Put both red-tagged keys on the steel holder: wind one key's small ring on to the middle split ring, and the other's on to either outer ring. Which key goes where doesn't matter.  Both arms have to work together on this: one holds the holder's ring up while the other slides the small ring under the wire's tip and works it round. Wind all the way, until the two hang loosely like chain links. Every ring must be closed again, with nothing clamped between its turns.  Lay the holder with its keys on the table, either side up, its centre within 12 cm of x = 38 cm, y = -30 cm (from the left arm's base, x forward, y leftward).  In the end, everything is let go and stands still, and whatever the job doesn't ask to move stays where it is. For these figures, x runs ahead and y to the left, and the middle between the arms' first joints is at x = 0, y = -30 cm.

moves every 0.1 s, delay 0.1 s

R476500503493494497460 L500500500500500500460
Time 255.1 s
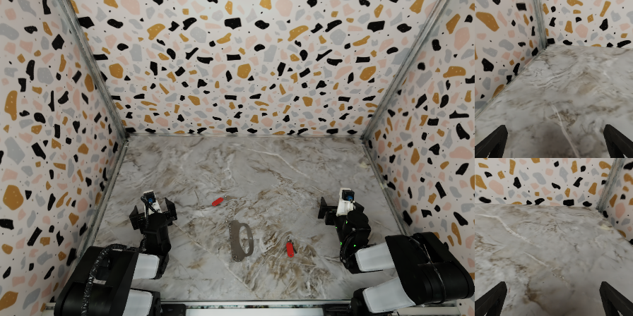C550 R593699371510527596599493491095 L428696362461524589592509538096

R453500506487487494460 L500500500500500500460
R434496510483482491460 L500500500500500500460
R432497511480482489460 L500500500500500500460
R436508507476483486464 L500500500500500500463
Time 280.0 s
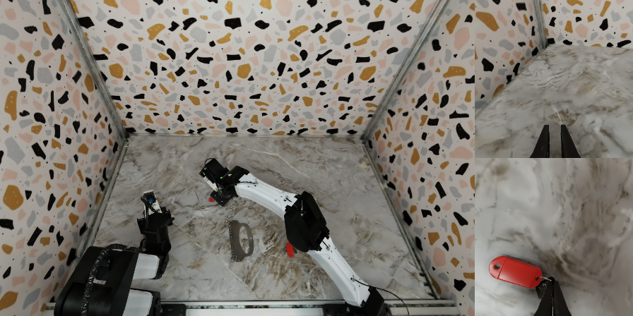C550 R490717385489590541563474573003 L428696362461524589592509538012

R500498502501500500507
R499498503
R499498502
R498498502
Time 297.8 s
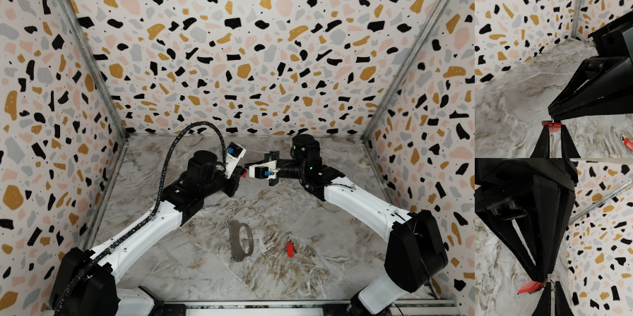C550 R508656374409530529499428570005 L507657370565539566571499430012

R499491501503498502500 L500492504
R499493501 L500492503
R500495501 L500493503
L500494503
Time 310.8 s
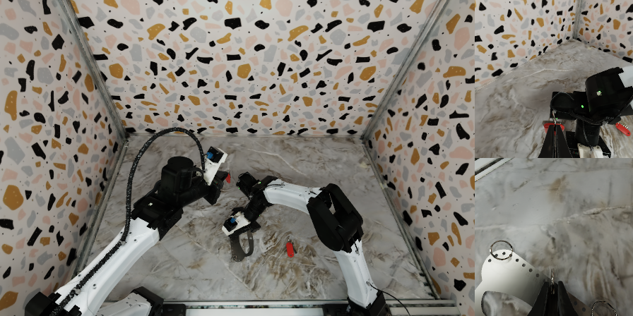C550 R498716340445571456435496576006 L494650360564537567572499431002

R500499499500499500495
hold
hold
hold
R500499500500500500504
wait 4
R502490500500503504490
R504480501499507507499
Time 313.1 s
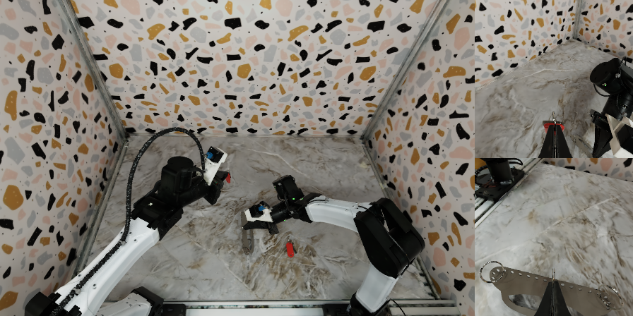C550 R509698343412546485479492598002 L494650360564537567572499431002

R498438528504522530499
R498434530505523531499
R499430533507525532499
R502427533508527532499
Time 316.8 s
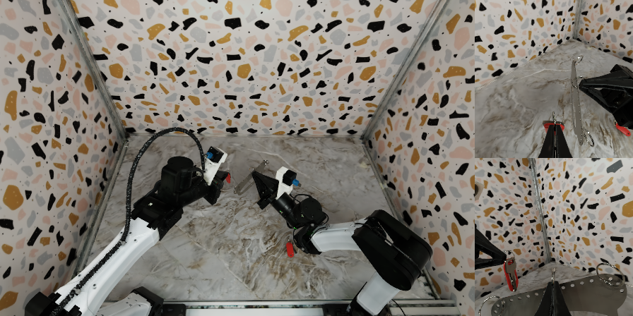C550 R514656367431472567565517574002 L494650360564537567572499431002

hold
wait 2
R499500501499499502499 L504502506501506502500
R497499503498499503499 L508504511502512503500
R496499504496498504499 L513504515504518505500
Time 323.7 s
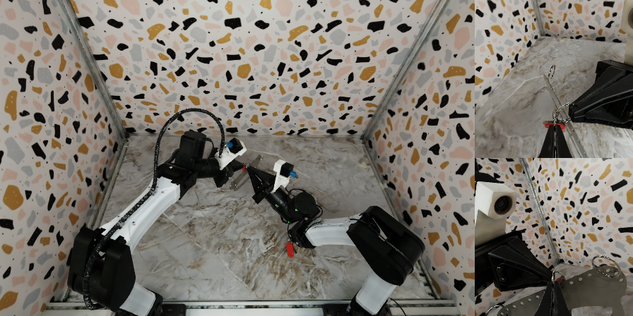C550 R510655371432471567559533574002 L506655372582542540539512409002

L500500495
L500500495
L500500495
L501502496
L501502497
R501501501 L501502497
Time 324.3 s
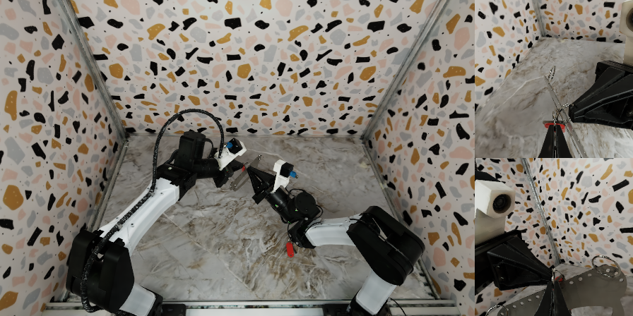C550 R510655371431471567558533574002 L506655372581541541539513409002

R501501501 L501502497
R501501501 L501502497
R501501501 L501502497
R501501501 L501502497
R501501501 L501502497
R501501501 L501502497
R501501501 L501502497
L501502497
L501502497
L501502498
L501502498
L501502498
L501502498
L501502498
L501502498
L501502498
L501501497
L500501497
L500501497
L500501497
L500500497
L499500496
L499499496
L499499496
L500499497
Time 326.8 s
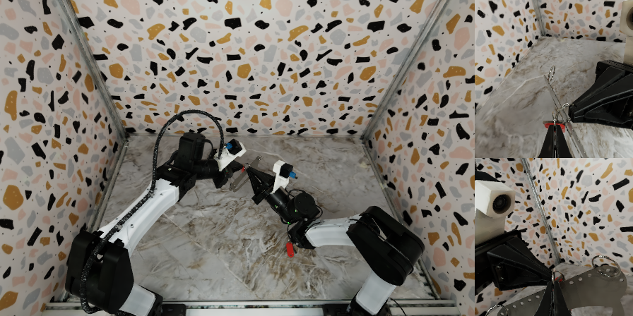C550 R510655370431471567558533574002 L506656372581541541539513409002

L500499497
L500499497
L500499497
L500499497
L500499497
L500499497
L499499496
L499499496
L499499496
L498499496
L498498496
L498498496
R501499502 L498498496
R501499502 L498498496
R502499502 L499498496
R502499502 L499498496
R502499502 L499498497
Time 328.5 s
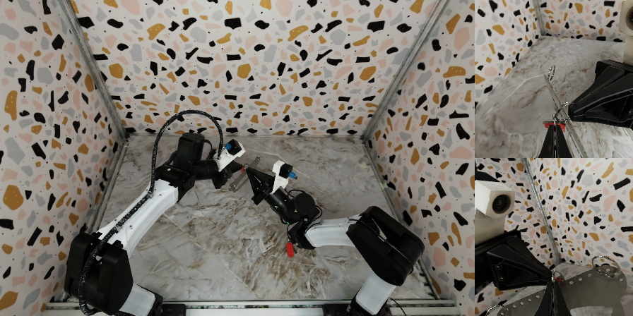C550 R510655370431471566558533575002 L505656371581542541540512409002

R502499502 L499499497
R502499502 L499498497
R502499502 L500498497
R502499502 L499499497
R502499502 L499499496
R501499502 L498499496
R502499502 L498498496
R502499503 L498499496
R502499503 L498499496
R503499503 L498499496
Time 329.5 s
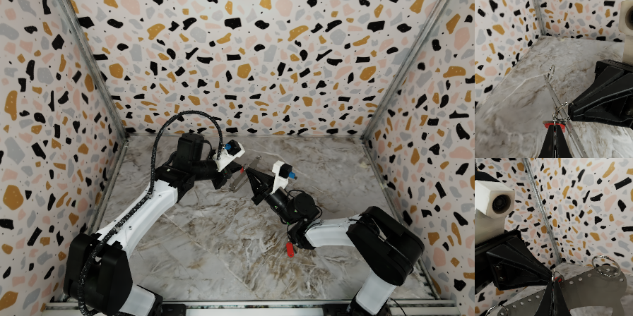C550 R510655370431471567558533574002 L505656371581542541540512409002

R501499502 L498498497
R501499502 L498497498
L498497497
R501499502 L498497498
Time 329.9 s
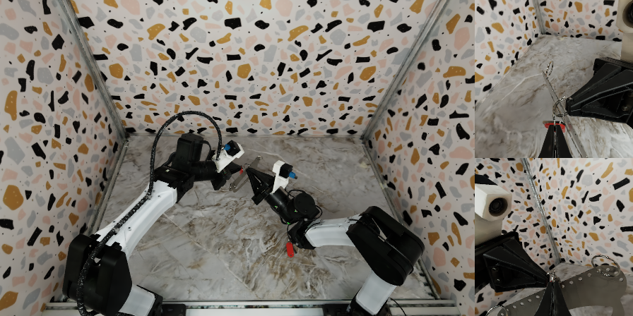C550 R510655370431471567558533574002 L504656370581542541540511409002

R501499502 L499497498
R501499502 L499497498
R501499502 L499497499
R502499502 L499497499
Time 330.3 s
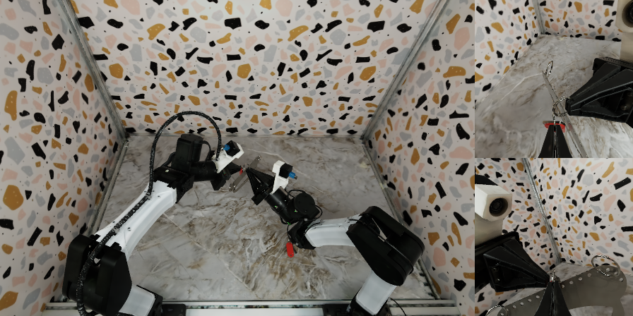C550 R510655370431471566558533575002 L504656370581542540540511409002

R502499502 L500497499
R502499502 L500497499
R502499503 L500497499
R502499503 L498496504
R502499503 L495495508
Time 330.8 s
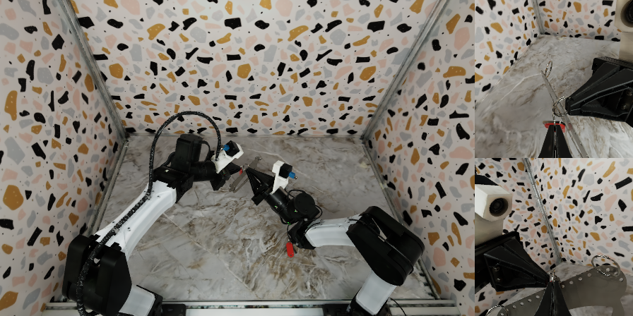C550 R509655370430471565557533575002 L504656370582542540539511408002

R502499503 L492492514
R503499504 L490489520
R503499504499500497499 L490488520497496500500
R501499503499498494499 L490489517493493499500
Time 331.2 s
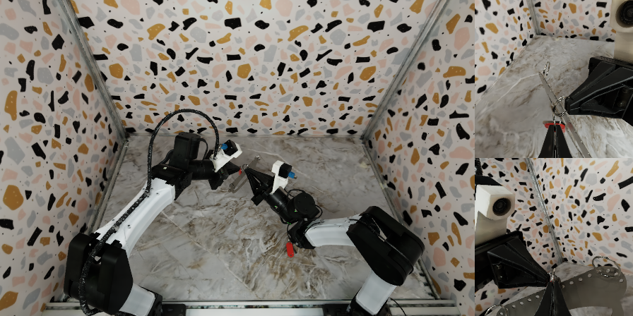C550 R509654370429471564556532576002 L504655370584543534535507406002

R499501500498495489499 L488490515488488498500
R496503500497494485499 L486492514483485498500
R494506499497492482499 L484494514478482497500
R492508498497490480499 L482494514475480497500
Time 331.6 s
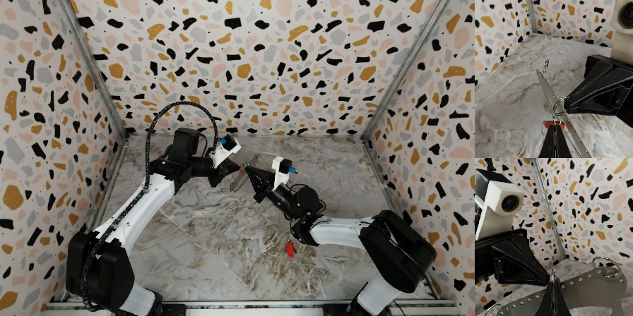C550 R509651369423478560554528579002 L503653369584544532539494408002

R491511497496489477499 L481497513472479497500
R490513496495487475499 L480498513470478498500
R490515495495487474499 L479499513468477498500
R490517494495486473499 L479500512466476498500
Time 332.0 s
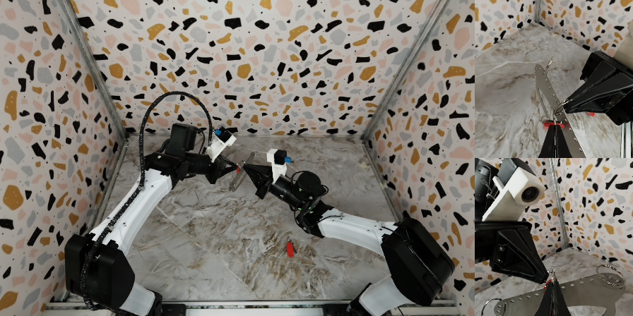C550 R506649369415493551549520585002 L501650367582549530548468418002

R490519492494485472499 L478502511464476498500
R490520491493484472499 L478503511464476498500
R491521489493484472499 L479502510464476498500
R491521487493483472499 L479503509464477499500
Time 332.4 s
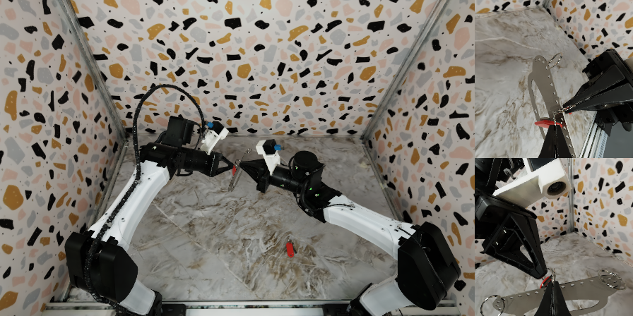C550 R503647368410515541542511590002 L498648366581554525557442441002

R490522487493483473499 L479505509464477499500
R485525482492480473499 L480506511465478500500
R482526475491478475499 L480509513467478501500
R481523471491477477499 L480509514469479501500
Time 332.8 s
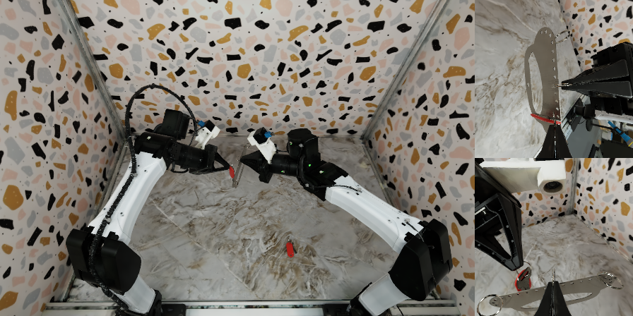C550 R504647372415538536540503592002 L495646363581557517559424473002

R481521469491477480499 L480509514471480502500
R481518468491477482499 L481509514473481502500
R483517469490479484499 L482509515476482503500
R483516469490480486499 L483511514478483503500
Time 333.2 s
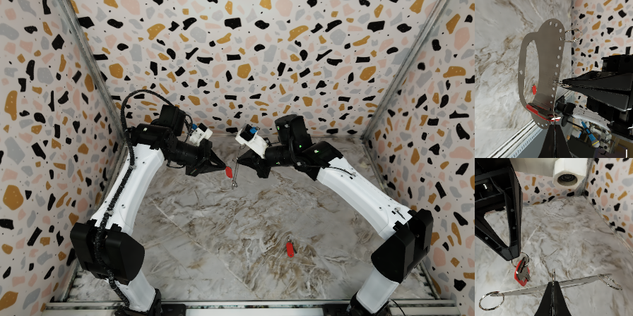C550 R501648371420555525529499596002 L493645362581557511557418501002

R486516470491483491499 L485511516485486504500
R487516472492486495499 L486512517491489505500
R489515475493489498499 L487512519496491506500
R486510479494490500499 L488511520498492507500
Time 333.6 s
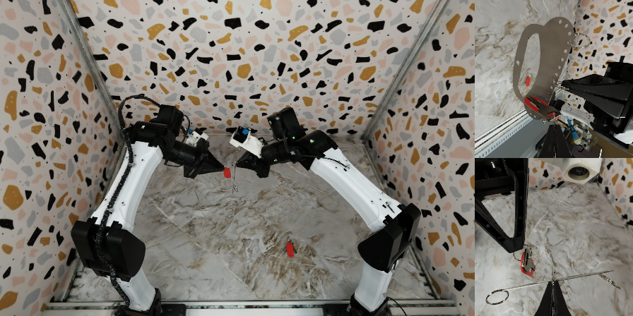C550 R502650369425563518523501597002 L492644361582557508555418514002

R484507481495490501499 L488512521499493507500
R484506482495491502499 L488511521500493507500
R485505484496492503499 L488512519500494507500
R490502488496494503499 L490511513500495507500
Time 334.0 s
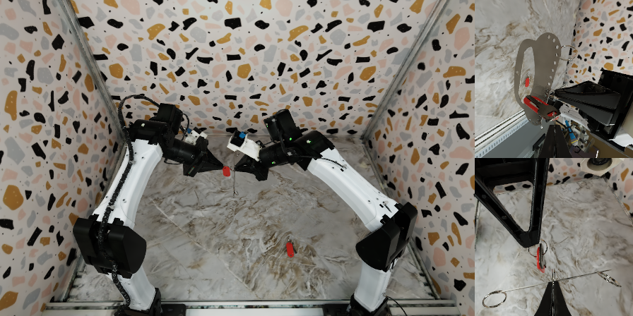C550 R499652366425565513519502598002 L490646364581558509556419518002

R494500492497496503499 L493507509502496506500
R497501496498497502499 L496504505502498505500
R498502498 L497502503502499503500
R499502500 L499500502
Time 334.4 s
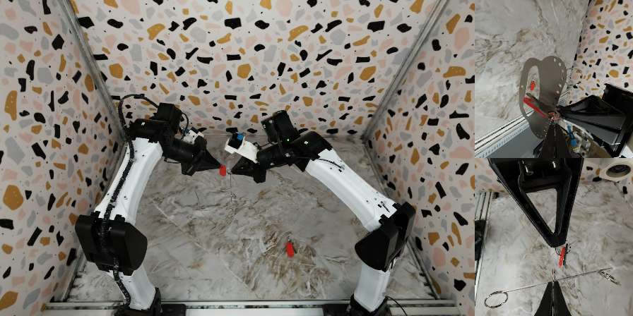C550 R498651364422563508515505599002 L489647366578562512559422519002

R500502501
R501502501
hold
hold
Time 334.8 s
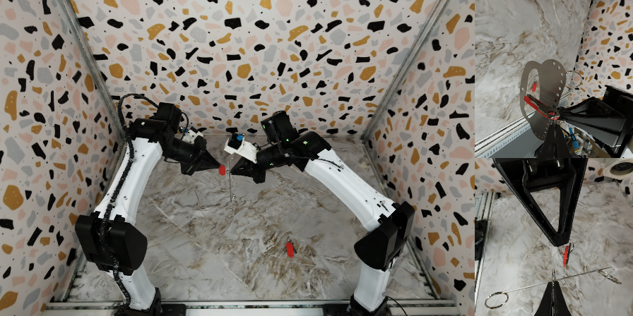C550 R498651363422563508514506599002 L488648366577562513560422519002

hold
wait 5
L504500499
L507500498
L509501498
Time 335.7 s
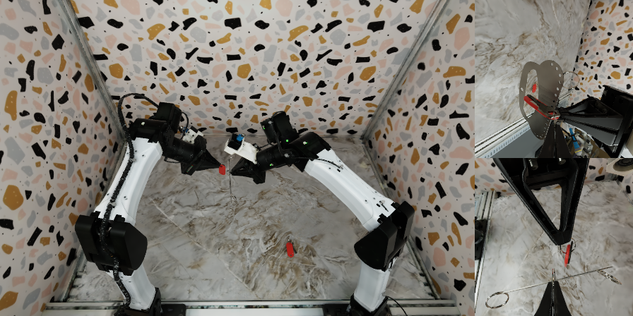C550 R498652363423563508514506599002 L489647366577562513560422518002

L511502496
L509503496
L507504495497498500500
L507504495497498501500
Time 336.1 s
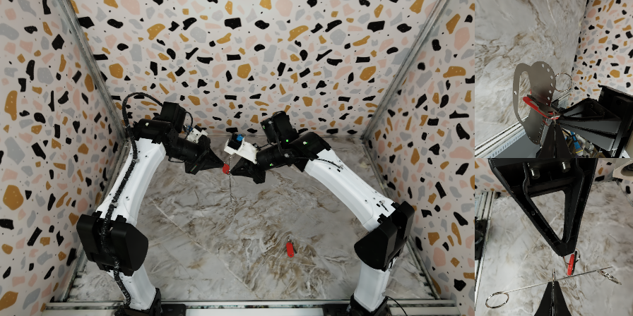C550 R498652363423563508514506599002 L492647367578561513559421516002

L506503495498498501500
L506502494
L506503494
L504502494498498501500
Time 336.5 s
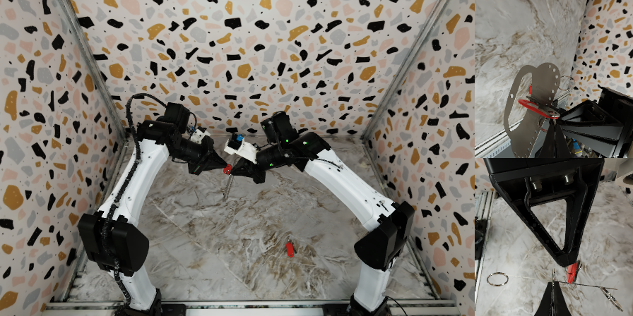C550 R498652363423563508514506599002 L494648366578561513559421517002

L502501495
L500500495
L499500496
L499501496
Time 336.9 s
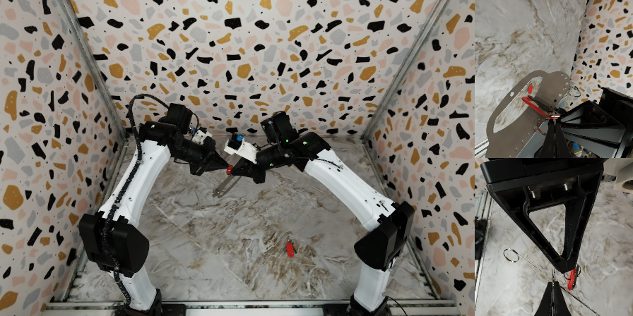C550 R498652364423563508514506599002 L495648366578561512559421517002

L499501496
L499501496
L500500496
L500500498
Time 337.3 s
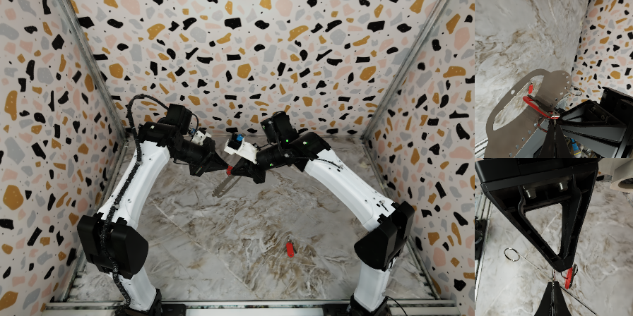C550 R498652364423563508515505599002 L494648365578562513559422518002

hold
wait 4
L500501500
L500502499
L500502499
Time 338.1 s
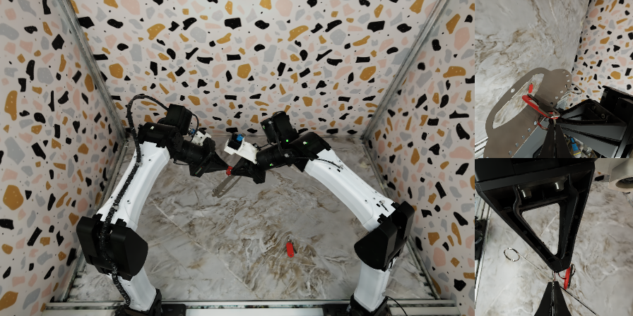C550 R498652364423563508515505599002 L494648365577562513560422519002

L500501498
L500499498
L500498498
L500498497
